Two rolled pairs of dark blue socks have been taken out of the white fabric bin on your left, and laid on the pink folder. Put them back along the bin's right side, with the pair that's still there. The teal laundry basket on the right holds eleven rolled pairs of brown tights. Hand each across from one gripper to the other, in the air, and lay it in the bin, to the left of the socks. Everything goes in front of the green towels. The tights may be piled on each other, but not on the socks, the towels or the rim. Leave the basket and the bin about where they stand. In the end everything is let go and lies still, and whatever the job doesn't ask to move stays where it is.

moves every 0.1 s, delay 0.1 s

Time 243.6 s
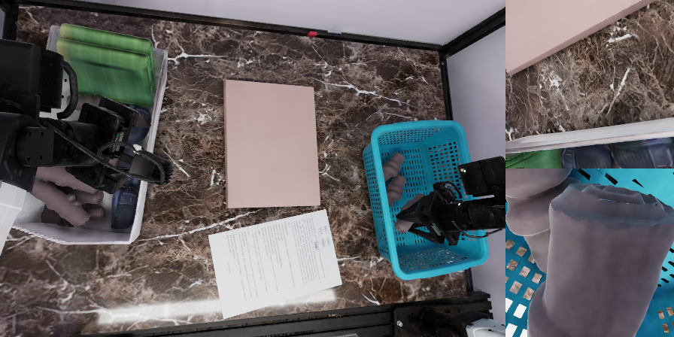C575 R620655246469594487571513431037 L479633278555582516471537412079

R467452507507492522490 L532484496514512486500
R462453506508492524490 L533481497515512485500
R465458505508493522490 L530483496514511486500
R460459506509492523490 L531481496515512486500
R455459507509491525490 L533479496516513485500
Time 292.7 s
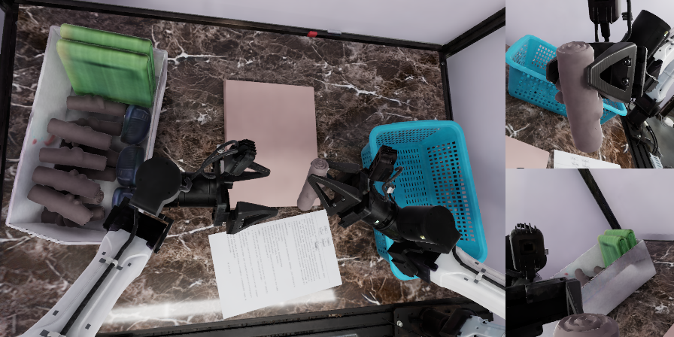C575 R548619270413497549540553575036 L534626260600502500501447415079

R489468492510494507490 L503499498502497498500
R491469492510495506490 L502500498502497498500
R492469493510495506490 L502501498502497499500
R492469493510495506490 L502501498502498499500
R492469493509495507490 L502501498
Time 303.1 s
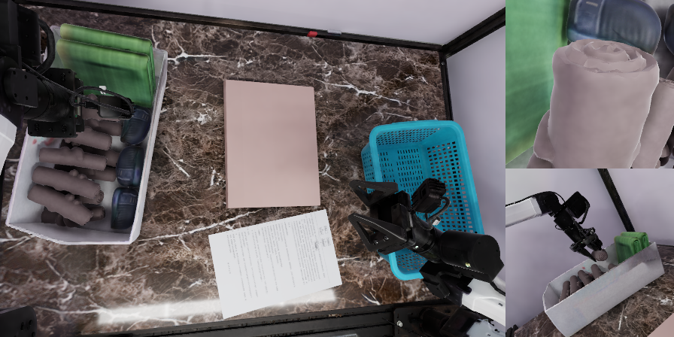C575 R564615257410491542533547581066 L447649299506597524501524403035

R507490498501500504500 L488527511502501503490
R507489499501500504500 L489526510501501502490
R507488498502500504500 L490524508
R506487498502500504500 L492521507501501501490
R506488498501501504500 L494519505
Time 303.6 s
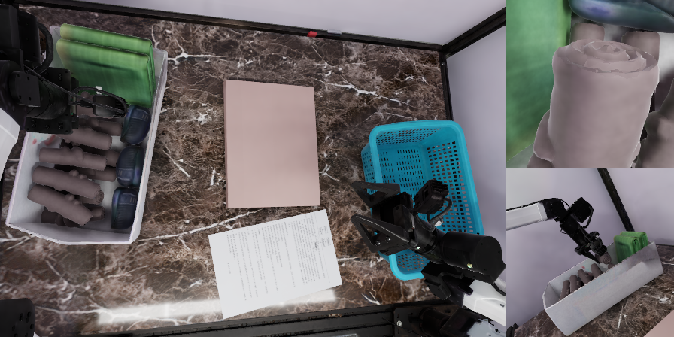C575 R565615257410491542533547582066 L443654302502597526499526403035

R505488499501501504500 L495518504
R506489499501501504500 L495518504500500500490
R505490499501500504500 L494519503
R505491499501500504500 L496517502500500500490
R505490500501501504500 L498515501
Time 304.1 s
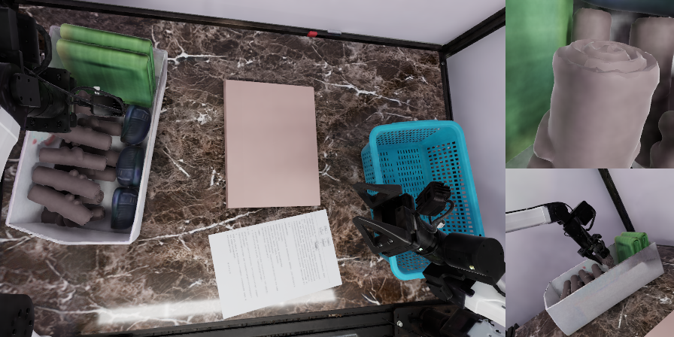C575 R565615256410490542533547582066 L441657303500596527498527404035

R504490500501501504500 L499512500
R504490500501501504500 L500510500
R504489500501500504500 L500510500
R503490500501500503500 L500510499
R503492500 L500508499
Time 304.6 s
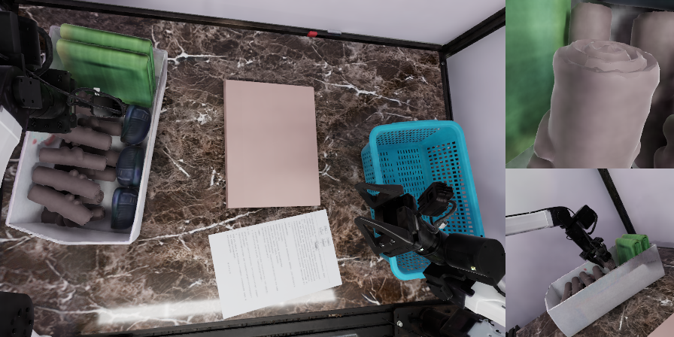C575 R566613257410488543533547582066 L440659303500596527498527404035

R501495499 L500506500
L501503501
L502502501
L503501500
R499502500 L503500499
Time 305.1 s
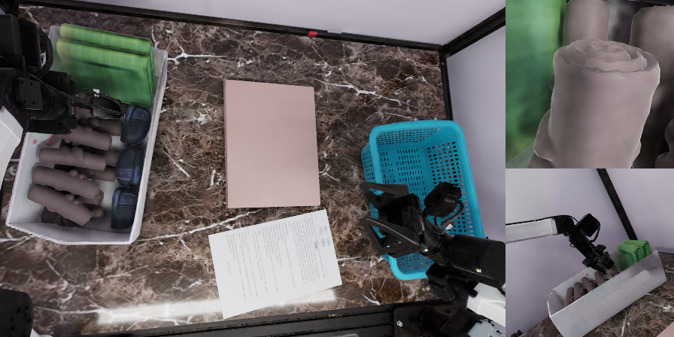C575 R567612256410486542532547582066 L440660303500596527498527404035

L502499499
R499502501 L502499499
hold
hold
hold
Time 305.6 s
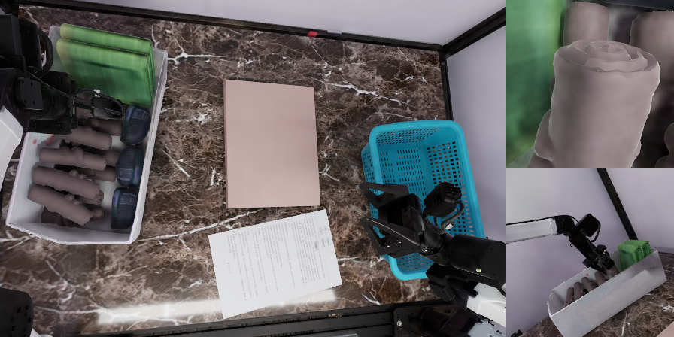C575 R567612256410486542532547582066 L440660303501596527498527404035

hold
L501500499499500500514
L500499499499500500511
L500499499499500500511
L500499500
L500499500
hold
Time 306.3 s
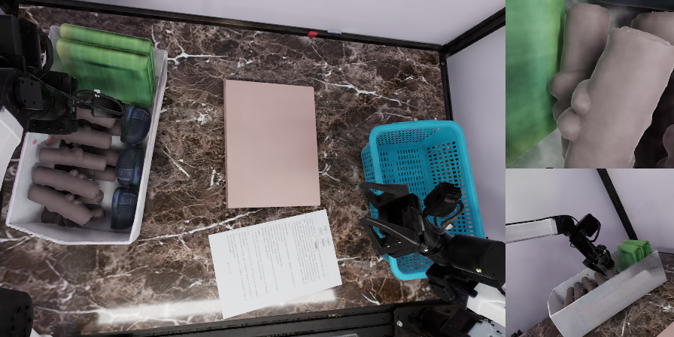C575 R567612256410486542532547582066 L440661303501596527498527404046

hold
hold
L502489496
L503479490500501500500
L507467480497503497500
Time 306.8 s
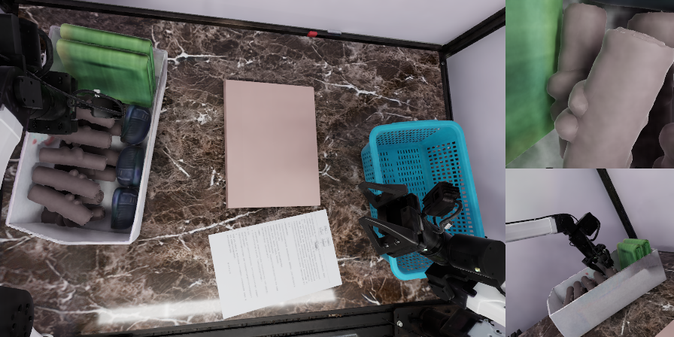C575 R567612256410487542532547582066 L440661302501597525498525403046

L509453472495505495500
L513442464492507492500
L516437456490508490500
L517438449489508490500
L517442444488508490500
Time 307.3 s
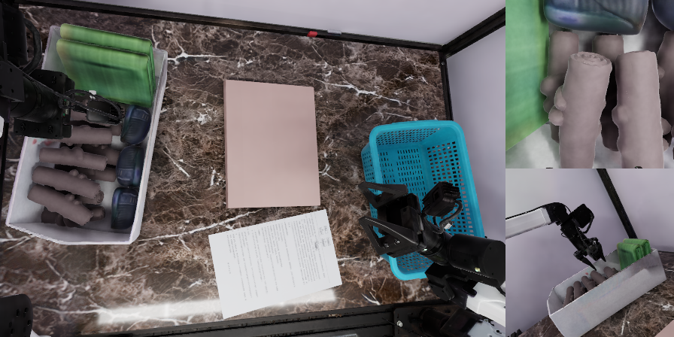C575 R566612256410487542532548582066 L445646294510598516493516402046

L512457454491506493500
L508470468494504495500
L503482479497502497500
L501487487
L500488492
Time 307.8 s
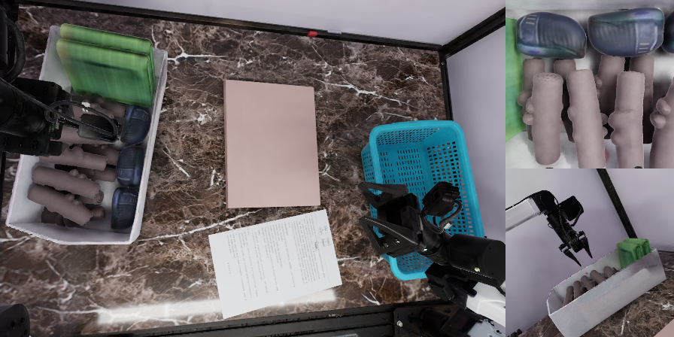C575 R566612256410487542532548582066 L448638285516598506489508401046

L500488494
L500488496
L500489497
L500492498
L500498500
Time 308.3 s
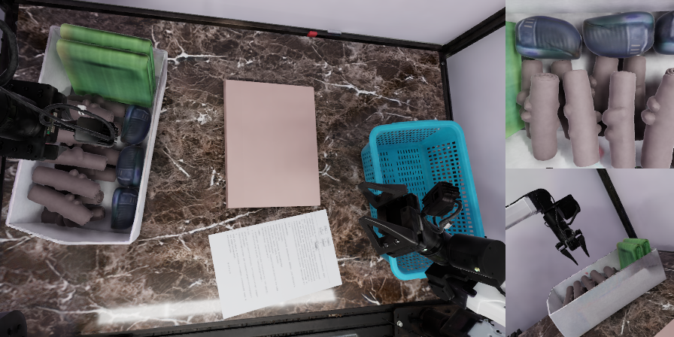C575 R566612256410487542532548582066 L448635283517598508489510401046

L500502501
L500504501
L500504501
L500504501
L500504501
L500504501
L500504501
L500504501
L500504500
L500504500
L500503500
L500503500
L500503500
L500503500
L500503500
L500503500
L500503500
L500502500
hold
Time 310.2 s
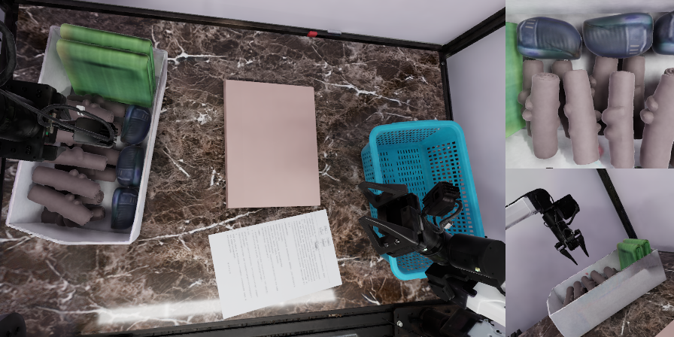C575 R566612256410487542532547582066 L448635283517598507489509401046

done
